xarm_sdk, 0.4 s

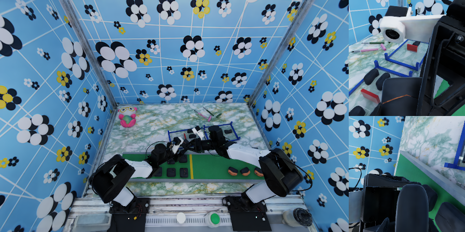R 267 -8 146, 8 93 -35, 24 -36 -90, 38. L 277 12 138, 55 -80 -21, -82 -57 0, 52. Camera -112 64 893, 63 0 -77, -1 -100 -1
right.set_servo_cartesian([266.7, -8.0, 146.1, -111.5, -14.6, 0.8])
right.set_gripper_position(352)
left.set_servo_cartesian([277.3, 11.9, 138.4, -179.9, -77.7, -55.5])
left.set_gripper_position(481)

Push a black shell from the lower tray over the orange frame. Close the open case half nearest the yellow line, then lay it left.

right.set_servo_cartesian([281.7, -19.8, 145.8, -113.0, -15.1, -2.3])
right.set_gripper_position(350)
left.set_servo_cartesian([277.2, 13.0, 132.0, -180.9, -76.3, -54.5])
left.set_gripper_position(351)
